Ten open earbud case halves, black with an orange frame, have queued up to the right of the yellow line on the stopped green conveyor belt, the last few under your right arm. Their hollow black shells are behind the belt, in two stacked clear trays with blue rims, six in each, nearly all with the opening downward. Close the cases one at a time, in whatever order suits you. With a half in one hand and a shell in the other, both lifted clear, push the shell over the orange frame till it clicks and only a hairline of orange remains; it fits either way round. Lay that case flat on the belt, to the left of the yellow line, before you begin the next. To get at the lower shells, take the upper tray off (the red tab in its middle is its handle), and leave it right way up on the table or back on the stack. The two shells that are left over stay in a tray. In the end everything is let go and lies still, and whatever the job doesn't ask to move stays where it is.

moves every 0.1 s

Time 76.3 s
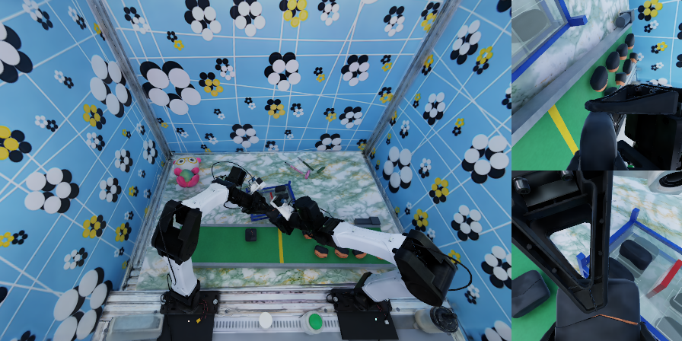C550 R516693349433556548558499581052 L512689350586548482545413480024

R499498501
R499498501
R499498501
R499498501
R499498501
R499498501
R499498501
R499498501
R499498501
R499498501
R499498501 L501499499499501500515
R499498501 L501500499499501500515
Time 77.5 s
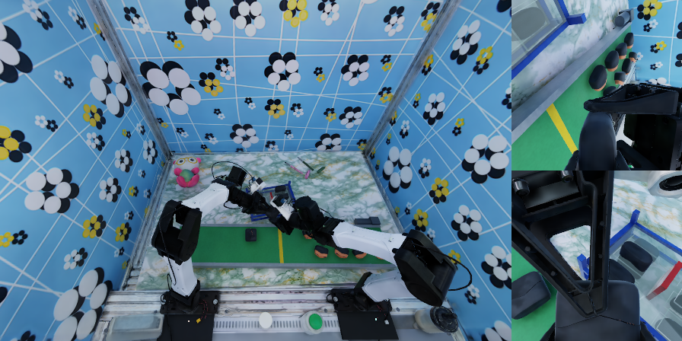C550 R515692349432554549558499582052 L513688349586547480544412480032

L500500500500500500511
R503507497497500498490 L494505507502498502500
R506512495496500496490 L492507510502496503500
R506513495496500496490 L492507510502496503500
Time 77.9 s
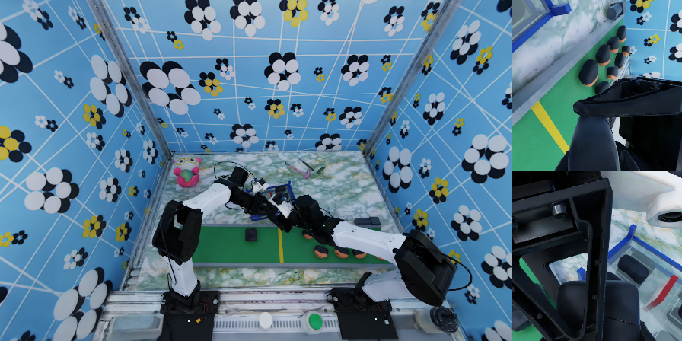C550 R514690350430551550558498582052 L514686348586545478541411481037

R506513495496500496490 L492506509502497503500
R505511496496500496490 L493505508502498503500
R504509496497500497490 L489500510502499503500
R503506498 L484495512501499503500
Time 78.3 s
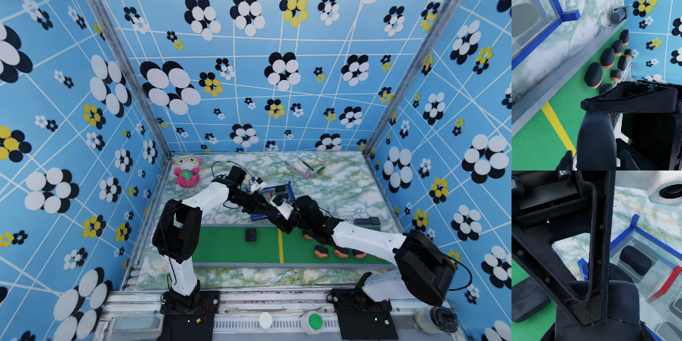C550 R515692349432555549557499582052 L511687350586546480543412481037

R502503499 L482491513503500502500
R501502500 L481492508504502502500
R501503499496507498490 L483495501505505502528
R501504499491514497490 L484497497506506501528
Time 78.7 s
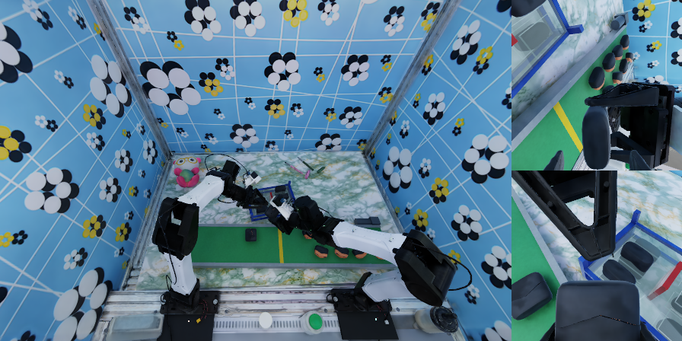C550 R515693348433557548559501581052 L506684354586547481543413476057

R500504497488520495490 L484498494508507501515
R498500499488524494490 L484498493509508501500
R499499498489527492490 L485498492511509500500
R501502496489529490490 L486498491512509500500
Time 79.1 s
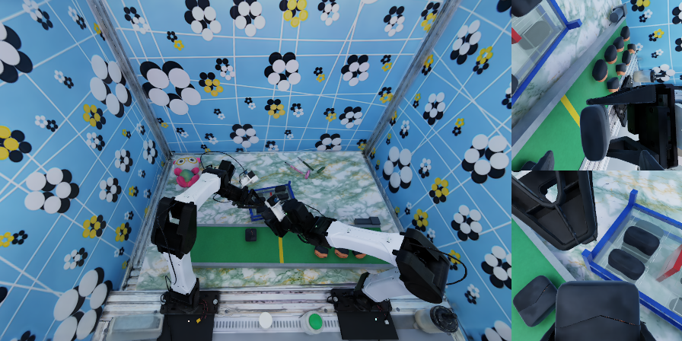C550 R512694345446567551572505569052 L502683353585548480540415465065

R504505493489530489490 L486501489513510501500
R506507492489531488490 L486501488513510501500
R508508490490531488490 L485501486514511501500
R510508489491532487490 L484502485515511501500
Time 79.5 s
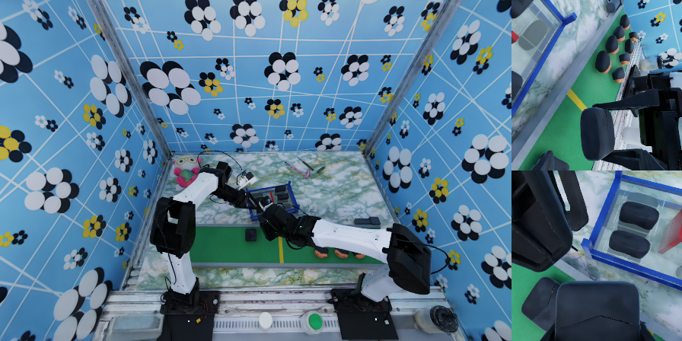C550 R508695341465578553587505550052 L498684352584550478535420451065

R512509488492532487490 L484502483515511501500
R514510489493532487490 L484503481515511501500
R516512489495531487490 L484502480515511501500
R518513490496531487490 L484501480515512501500
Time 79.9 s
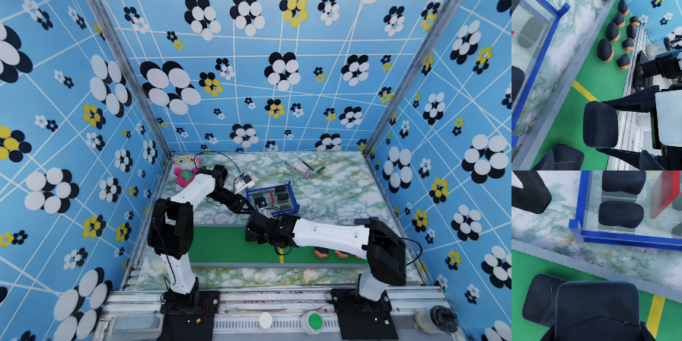C550 R506698337484584551596500528052 L495685349583551478529427439065

R519514491497527488490 L484502481515512501500
R519514493498524489490 L484504480515512501500
R519515497501517491490 L484505480514512502500
R516515499503511493490 L484505480514512502500
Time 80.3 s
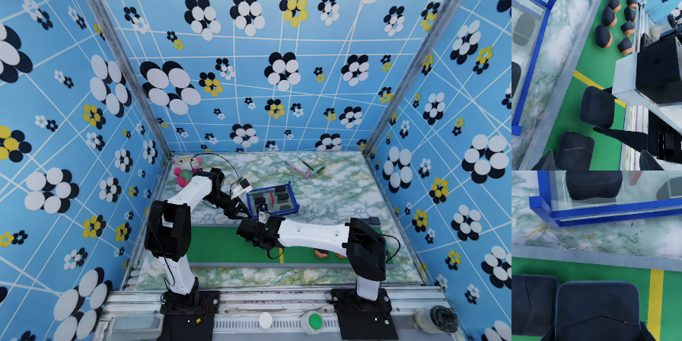C550 R508705334502588547600494506052 L491687345581554477520438424065

R514509501504506494490 L488502484510509502500
R513510502504504494490 L489502484509508502500
R512512502504503494490 L490502484508508502500
R511515502504502494490 L491502484507507502500
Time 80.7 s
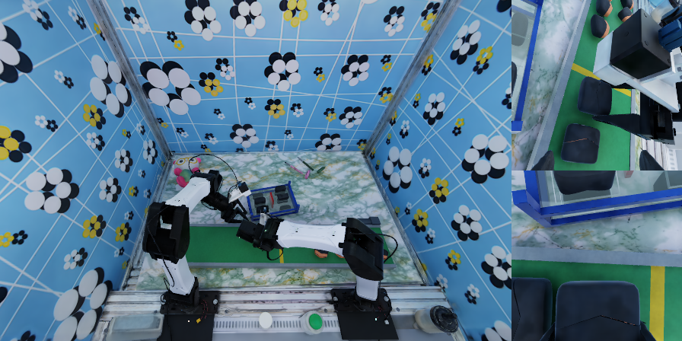C550 R509708334504588547600494503052 L489688343579556476513446417065

R511514502504502494490 L491502485505506502500
R510510503504501494490 L491502485505506502500
R509508503504501495490 L491502484506507502500
R510508503504501495490 L491502483506507501500
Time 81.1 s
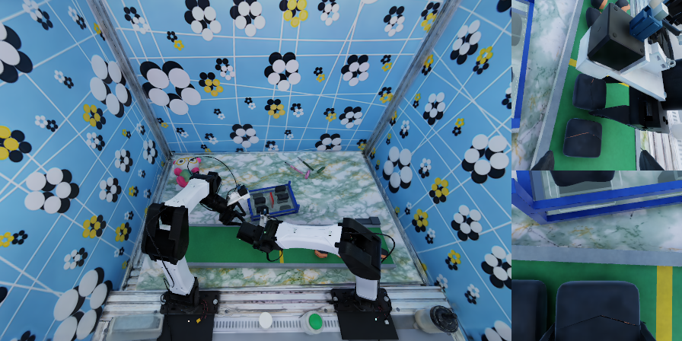C550 R509711334504588547600495502052 L487690342578558475508452413065

R511508502504501494490 L491501484505507502500
R511506502504501494490 L493500486503505502500
R511504502504501494490 L494499488501503502500
R511503502504501494490 L495499489
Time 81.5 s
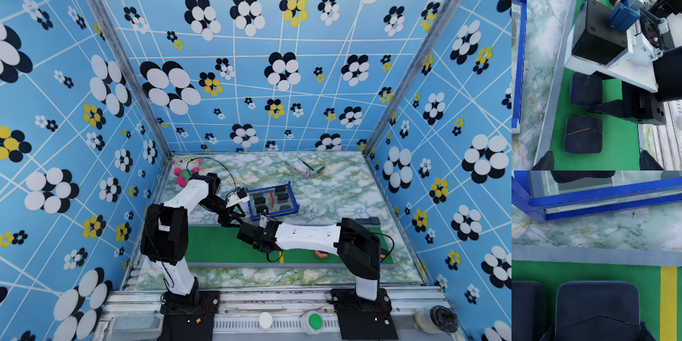C550 R508712334503588547600495502052 L486690341577558475504456410065

R511502502503501494490 L495499489
R512502502503501493490 L495499489498500503500
R511502501503501494490 L496498489498500503500
R509502500502501495490 L497498491498500502500
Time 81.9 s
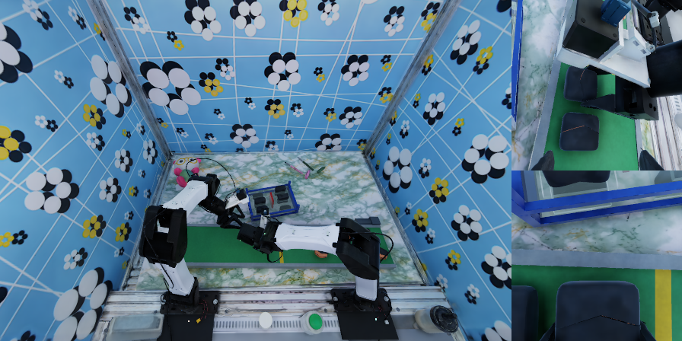C550 R509712335506587549600493502052 L486690339577559475504456410065

R506501500501500497490 L498499495
R503500500 L499501497
L499501499
hold
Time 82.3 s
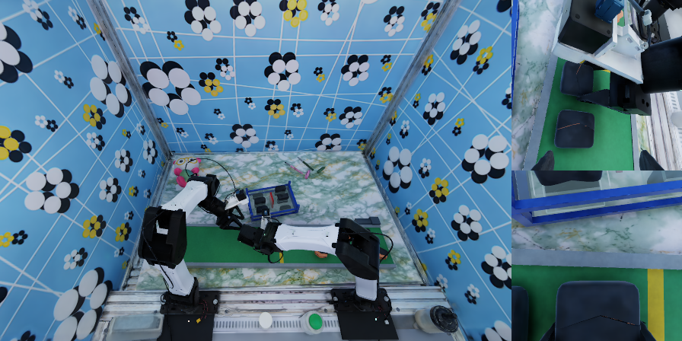C550 R511712335508586550599490501052 L485689338576559474504455411065

hold
hold
hold
R500499500500500500514
R500499500500500500513
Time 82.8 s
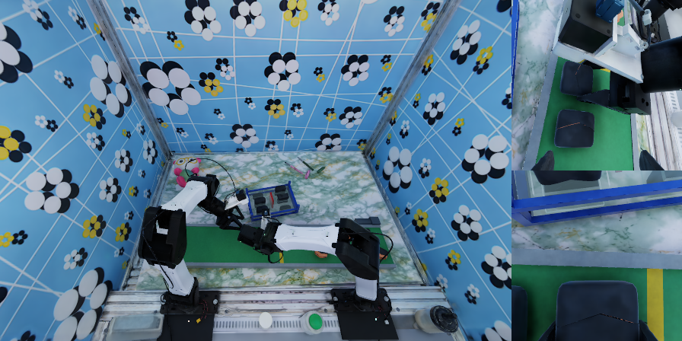C550 R511712334508586550599490501059 L485689338576559474504455411065

R500499500500500500509
hold
hold
hold
R499493500
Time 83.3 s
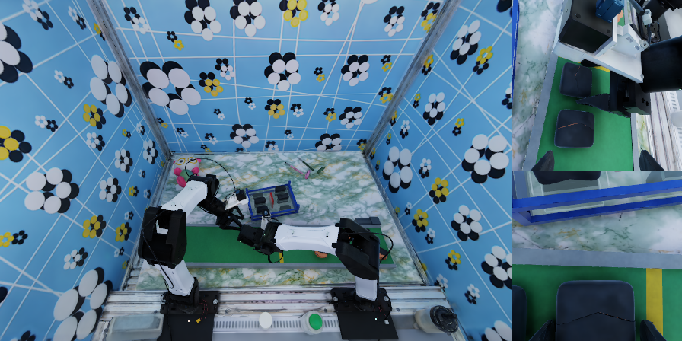C550 R511712334509586550599489501064 L485689338576559474504455411065

R499487500
R498468501
R496449502
R504444503499498503500
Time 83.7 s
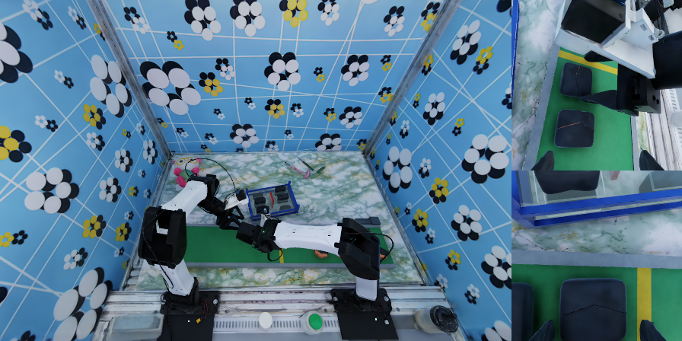C550 R511706335510586550599488501064 L485689338576559474504455411065

R517448503497497503500
R534464503494495501500
R541478504491493501500
R533491500491493501500
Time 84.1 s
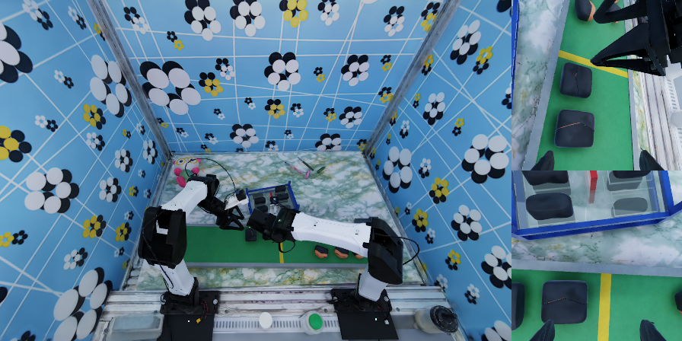C550 R521695337508588547599488504064 L485689338576559474504455411065

R530499498491491502500
R529503499491490504500
R529504499491489505500
R529503503493490507500
